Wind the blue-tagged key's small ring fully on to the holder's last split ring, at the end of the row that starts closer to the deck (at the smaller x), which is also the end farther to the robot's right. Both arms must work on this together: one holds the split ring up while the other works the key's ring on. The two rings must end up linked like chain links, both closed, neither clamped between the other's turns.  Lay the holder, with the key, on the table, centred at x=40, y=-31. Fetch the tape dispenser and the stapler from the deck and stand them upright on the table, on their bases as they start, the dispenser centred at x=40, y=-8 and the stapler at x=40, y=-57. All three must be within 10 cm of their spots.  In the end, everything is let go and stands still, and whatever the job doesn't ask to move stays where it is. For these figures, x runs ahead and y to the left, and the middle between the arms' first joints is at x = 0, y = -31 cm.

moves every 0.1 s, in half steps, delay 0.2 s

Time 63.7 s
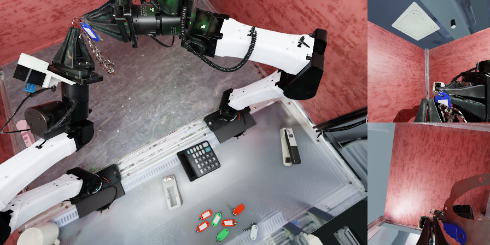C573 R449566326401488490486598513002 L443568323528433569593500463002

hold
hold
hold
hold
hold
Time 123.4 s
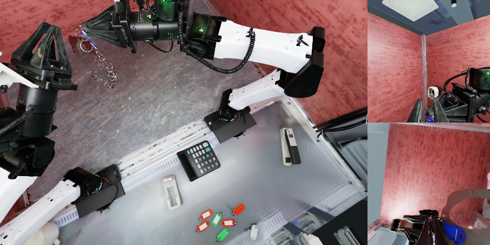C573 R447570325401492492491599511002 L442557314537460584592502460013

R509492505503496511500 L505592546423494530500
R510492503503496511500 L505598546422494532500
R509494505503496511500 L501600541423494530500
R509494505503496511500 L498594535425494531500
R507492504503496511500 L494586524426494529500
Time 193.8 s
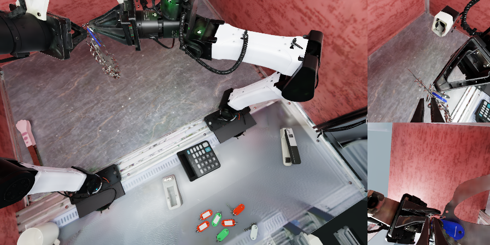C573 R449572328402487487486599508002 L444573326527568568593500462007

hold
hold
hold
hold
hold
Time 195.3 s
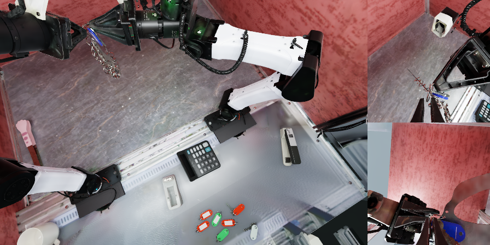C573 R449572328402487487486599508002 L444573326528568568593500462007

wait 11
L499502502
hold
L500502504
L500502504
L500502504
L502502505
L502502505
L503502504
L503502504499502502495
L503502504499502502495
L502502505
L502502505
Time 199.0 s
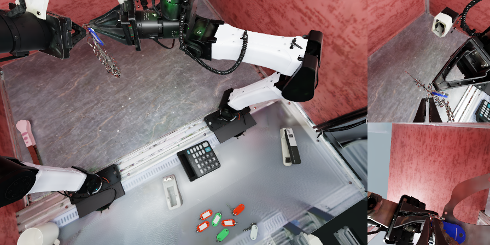C573 R449572329401487488486599508002 L444573326527568568593501462003

R500496496
R500496496
R500496496 L500498500500500500514
R500496496 L500498500500500500506
R501496498 L500496500
R501496498 L503496499
R501496498 L500494500
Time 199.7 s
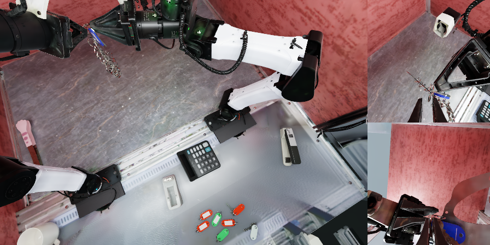C573 R449573329401488488487599508002 L444573326527568568593500462007

R501496498 L499492502
R501496498 L497492501
R501496498 L499494502
L500494500
L500494500
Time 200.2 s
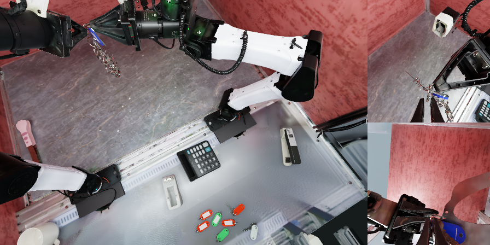C573 R449572329401487488486599508002 L444573326527569567593500462007

L499494502
L499494502
L499496502
hold
hold
hold
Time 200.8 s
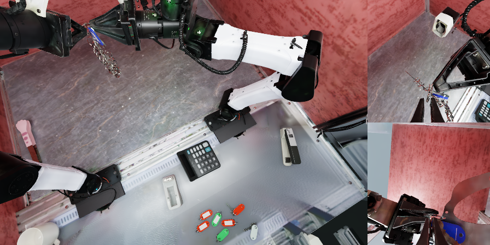C573 R449572329402487488486599508002 L444573326527569567593500462007

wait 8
L500498500501500498495
L500498500501500498495
hold
hold
hold
L500498500500500500504
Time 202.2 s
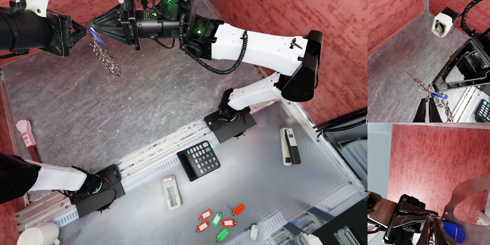C573 R449572329402487488486599508002 L444573326528569567593500462003

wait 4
R500498500 L498498499514500494500
R501496503 L499498497529500488500
R503492504 L501494498542500484500
R503482511502504505500 L503482504550500479500
R506474519503510508500 L502476510552500478500
R506476523502510505500 L502476513552498478500
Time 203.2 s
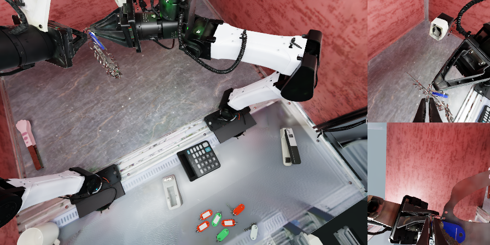C573 R448574328402490484489599507002 L444575324532556577592500462003

R505476525502512505500 L505476512552500478500
R505478525502512505500 L503476511552498478500
R505482525502512505500 L502478510551498480500
R505484525500512504500 L500480509550498479500
R502484526500512504500 L500478509551498477500
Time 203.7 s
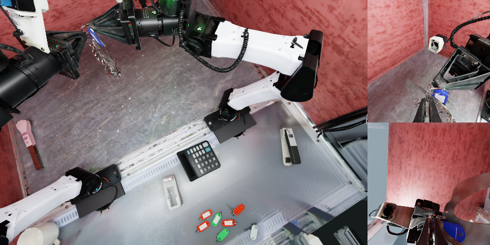C573 R449571328402489484488599508002 L444574325538523590592501461003

R503484524500512504500 L499478506551498477500
R503486524500512504500 L501476503551498477500
R501488523501512503500 L499478502551498477500
R501488523499512502500 L497476501551498477500
R502490522499510502500 L496476500551498477500
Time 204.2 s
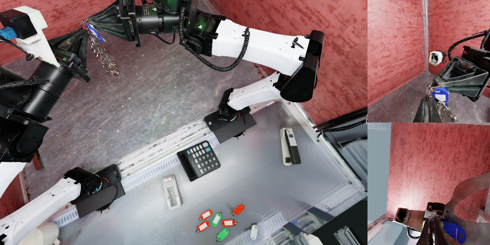C573 R449570329402488486486599508002 L445573327538490592592501462003

R500494522499510502500 L496478500551498477500
R500500522498512499500 L497480501549498476500
R500502522498512499500 L496480498551500477500
R499502520498510499500 L495478497551500477500
R498506517497510496500 L494480495551500477500
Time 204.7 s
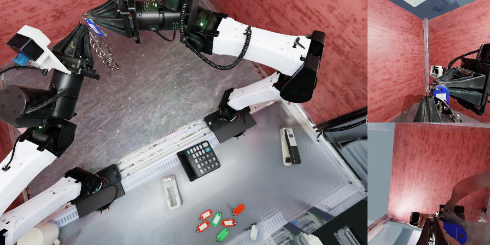C573 R450567330402486487485598510002 L445570328534457583593501462003

R498510517497508496500 L496480491550500479500
R497514514496508495500 L495484488535500485500
R495520513494506495500 L494488486521500491500
R495520513494506495500 L493490487509500496500
R494520515494508495500 L494490490
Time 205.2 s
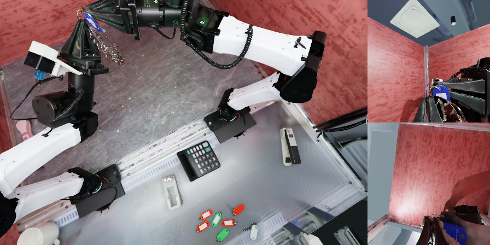C573 R450565331402484488483598511002 L446569329529433569593501462003

R495522518495508493500 L495494493
R495524518495508493500 L495494493
R496524516495508493500 L495494493
R496522516495508493500 L494494495
R494520515497506494500 L494492495
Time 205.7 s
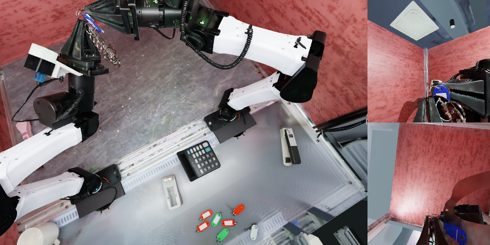C573 R450565330402484487483598510002 L446569329529433568592501462003

R495518513497506494500 L497490494
R494518511497506494500 L497490494
R495516509498504495500 L497490494
R496516507498502495500 L497490494
R495514504 L497488492
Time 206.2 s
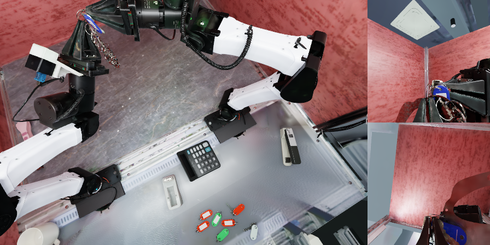C573 R450566331402484489483598510002 L446569329528433569593500462003

R495514504 L498488490
R495512504 L498488490
R496510503 L497490492
R496510503 L497490492
R496510503 L497490492
R498510504 L497490492
R496508503 L497490492
R496510503 L499490493
R496508503 L499490493
R496510503 L499492493
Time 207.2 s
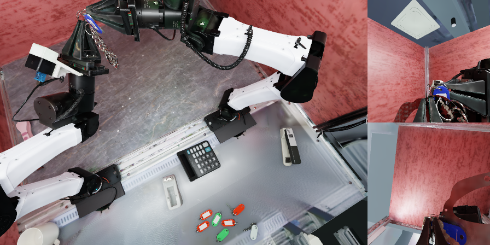C573 R450566331402484489483598510002 L446569329528434569593500462003

R496510503 L499492493
R496510503 L499492493
R496510503 L497492494
R496510503 L497492494
R496510503 L498492495
R496510503 L498492495
R496510503 L498492495
R496510503 L498492495
R496510503 L498492495
R496510503 L498492495
R497510505 L497492494
R497510505 L497492494
R496510507 L497494492
R496510507 L497494492
R495508509 L498494490
R495508509 L498492490
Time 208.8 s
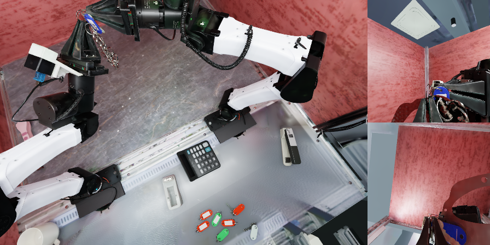C573 R450566331402484489483598510002 L446569329528434569593500462003

R495508509 L497492492
R495508509 L496494491
R495508509 L496494491
R495508509 L496494491
R495508509 L496492491
R495508509 L496492491
R495508509 L496492491
R495508509 L496494491
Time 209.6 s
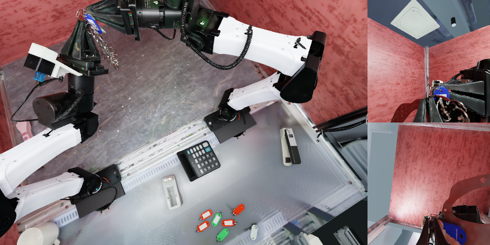C573 R450566331402485489483598510002 L446569329528434569593500462003

R495508509 L497492492
R494508511505498498500 L497492492
R496508512513496500500 L497492492
R496508512521492502500 L497490492
R496506512526492502500 L496490491
R496506512529490504500 L496488491
R496506512530490502500 L497488489506500497500
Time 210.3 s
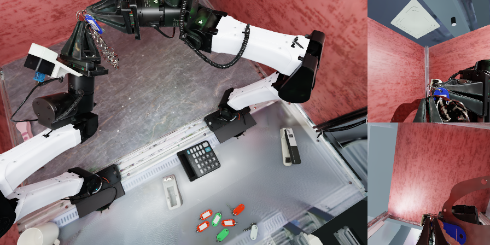C573 R450566331403484483482597516002 L446569329528434570593500462003

R496502512531490505500 L497486489506500497500
R496502512531490505500 L496484486506500497500
R499500511523494503500 L496482486508500497500
R499498511515496501500 L496482486508500497500
R499498511508500502500 L496484486508500497500
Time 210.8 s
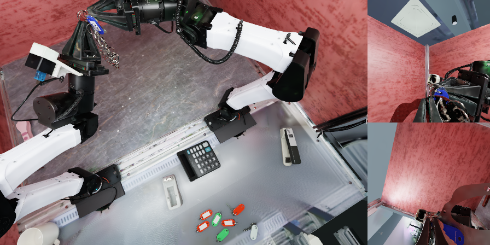C573 R450567332405486473478593529002 L445570329528435571593500463003

R497498510 L496484486508500497500
R496500512 L495484488508500497500
R498500512 L495484488508500497500
R498500512 L495484488508500497500
R498500512 L495486488508500497500
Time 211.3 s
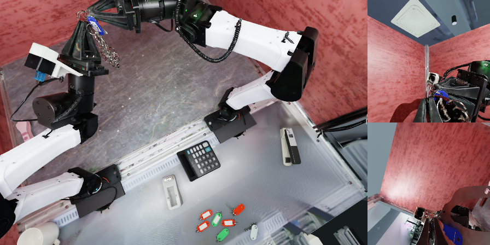C573 R450567332405486471477592532002 L446570329528435571593500463003

R498500512 L494486490506500497500
R498498512 L496488491506500497500
R499492511 L496492495505500496500
R499492511 L496492495505500496500
R499492511 L493492496505500496500
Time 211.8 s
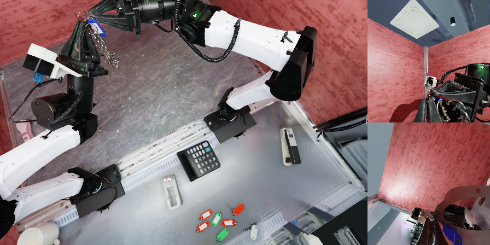C573 R450568332405487471478593531002 L446569328529434569592501462002

R501492512 L496492495505500496500
R501492512 L496492495
R502492510 L496492495
R502492510 L496492495505500496500
R500492509 L496492495506500497500
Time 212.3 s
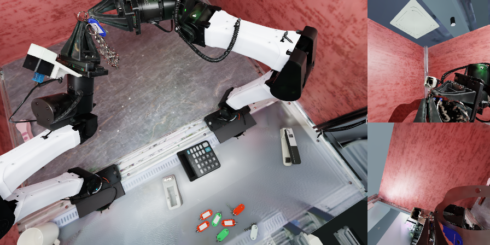C573 R450568332405487471478593531002 L446569328529434570592500462002

R500492509 L497492494506500497500
R502492510 L497490494506498497500
R502492510 L497492494505500498500
R500488509 L496492495506498497500
R500486504 L495494497506498497500
R500482504 L497496496506500497500
R501476498504504505500 L497494496505500498500
R503470495504502505500 L498494495505500498500
R502466492505502507500 L498496495507500499500
R502466492505502507500 L498496495507502499500
R504466493506500510500 L498496495507502499500
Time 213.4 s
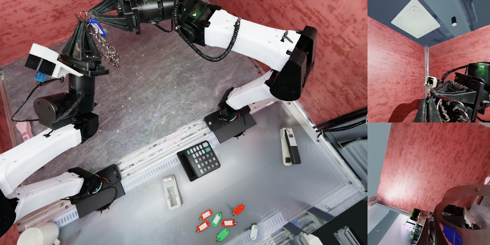C573 R449569333404490473481594530002 L446570329528434570593500463002

R505466491506500510500 L499494493507502499500
R505466491506500510500 L499494493
R505466491506500510500 L499494493
R505466491506500510500 L499494493
R505466491506500510500 L501494494
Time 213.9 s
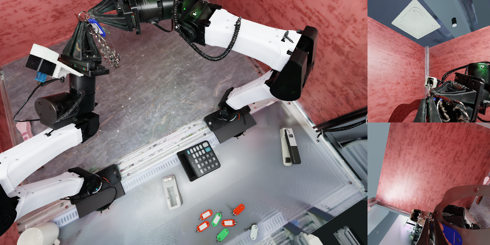C573 R449569333404490473482594530002 L446570329527434569593499463002

R504470493506500510500 L500496496
R504476493506500510500
R505482496505500507500 L500504500
R505484496503498506500 L502506501
R505486496503498506500 L501508503
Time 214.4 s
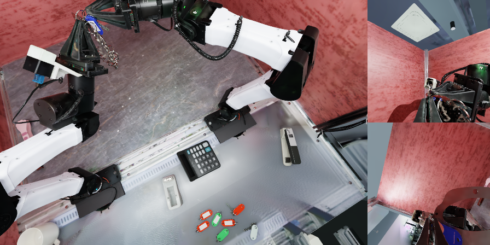C573 R449567332404489473481593531002 L445568328528431567592500462002

R504488497504498505500 L501508503
R504490497 L501508503
R504492497 L503508504
R504494497 L502510505
R503496499 L502510505
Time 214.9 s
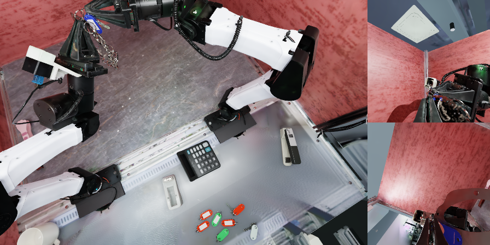C573 R449566332404488473479592532002 L445567327528430566592500462002

L502510505495500502500
L501512507495498502500
L503512508493498501500
L503512508493498501500
L503512508493498501500
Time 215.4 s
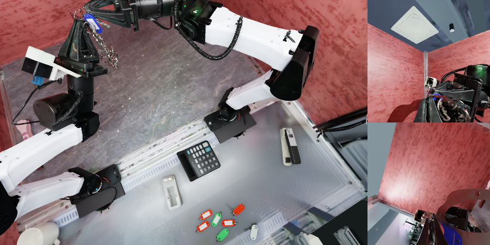C573 R449565332405487472478592533002 L445567327528430565592501461002

L503512508493498501500
L502512510493498501500
L500512509493498501500
L500512509495498502500
L502512510494500503500
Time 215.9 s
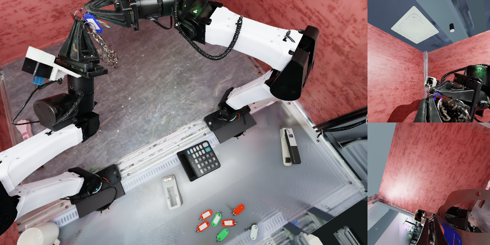C573 R450565332405487472478592533002 L445567327527430566592500461002

L502510510494500503500
L503508508494500503500
L503508508494500503500
L503508508
L503506506
L504506505
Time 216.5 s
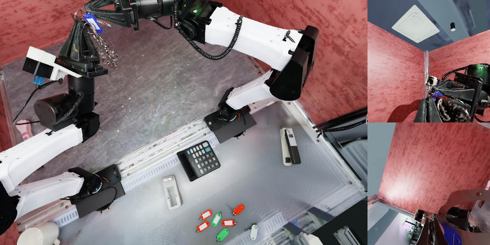C573 R450565332405487472478592533002 L445568327527430567593500462002

L503506504
L503506504
L503506504
L503506504
R500498496 L504504502
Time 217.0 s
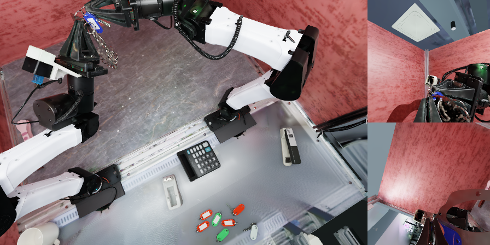C573 R449566332405487473479592533002 L445568328527431567593500462002

R500498496 L504504502
R500498496 L504504502
R500498496 L504504502
R500498496 L504504502
L502502501
L502502501
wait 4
L502502501500500500514
L502502501500500500511
L502502501500500500507
R503496499
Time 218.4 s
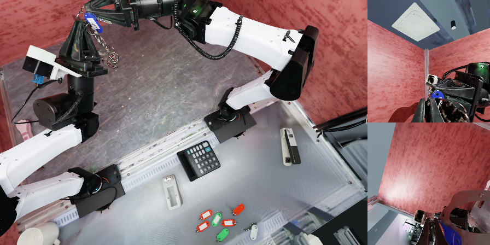C573 R449566333404488473479592532002 L445568328527431568593500462013

L501502503
L503502504
L499508497
R501496498 L497514492
R487500507 L494522486
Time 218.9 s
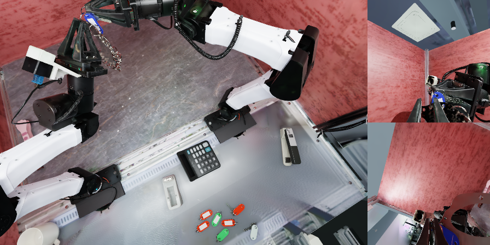C573 R449566333404488473479592532002 L445568328527431567593500462013

R472500515 L492522477
R449506528 L486500461497500501500
R432514539 L480478449495500502500
R422524545 L483474442485502508500
R422524545 L494494452472504515500
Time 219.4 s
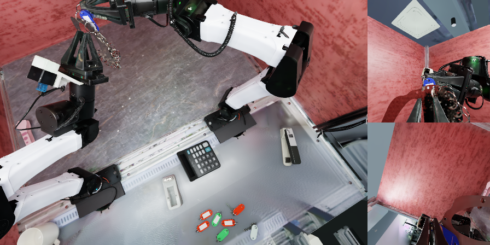C573 R444567336404488473480592532002 L443571322528433569593500462013

R436516536 L508524480463504519500
R441516535503500508500 L531554510453506525500
R439520534503500508500 L551572527447510531500
R442522533503500508500 L552564525455508530500
R442536533 L552554518460510533500
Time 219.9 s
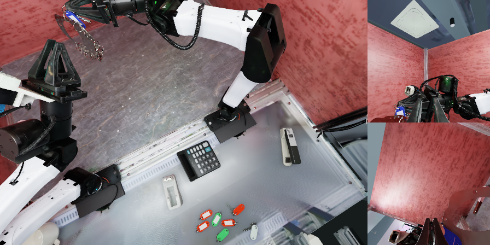C573 R430573344404489473480593532002 L441567312533442575592501460013

R445546532 L551540506465510531500
R451542529 L546530502472510528500
R452550527506500501500 L551534497473512529512
R452556527510500498500 L551542497474512532512
R458550523513498498500 L546534495477512531507
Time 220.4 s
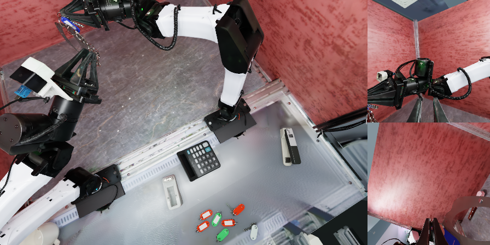C573 R420584350404490473481593532002 L451576314546467582588507453018

R459564522520496492500 L546532490481512533514
R460576520525494486500 L549534485481514533514
R465576515527494483500 L548534487483514532507
R467592515528492476500 L547538484482516534514
R471606512530492473500 L547538479483516536514
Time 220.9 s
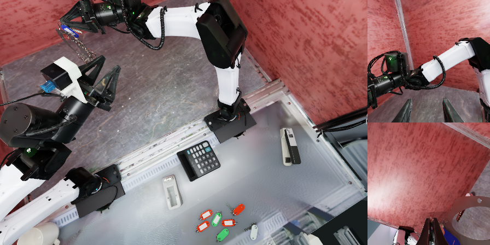C573 R412593354404497471484589542002 L460583312558488581581515444038

R476602512526494473500 L543532478486516531507
R486614509527492469500 L544534471487518534513
R495620506531492467500 L545540470488520536513
R497598505526492473500 L536528474491516529508
R512600511526492473500 L535528473491518529514
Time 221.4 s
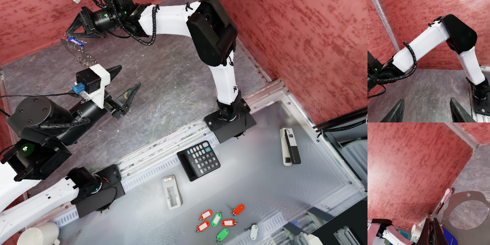C573 R409607356406516470495581558002 L469592308566510574571525434063

R526602516527494471500 L534528470493518530514
R529596518525494475500 L534522470494518529507
R541598526527494471500 L535526464495522531514
R551600527527494469500 L534528461494522533514
R549592523522494471500 L529522466497520528507
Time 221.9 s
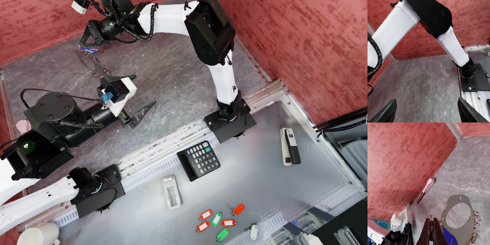C573 R412619358409531472502571571002 L475599303570526566558531425080

R561584525525492470500 L528526460496522529500
R573576525526492468500 L527530458497524532500
R567564519522492471500 L524520463497522528500
R576558519522492471500 L523522460499522529500
R583552519525492470500 L523526456498524530500
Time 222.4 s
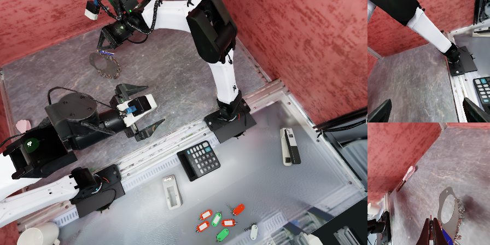C573 R422632366417551478511554584002 L481607295572545553538538416090

R576540515523492474500 L521520459499522527500
R578550516524492472500 L519522460499524527500
R578566514525492470500 L515524458500526530500
R569568507519492472500 L516520461500524525500
R569580507520492470500 L516522456500526525500
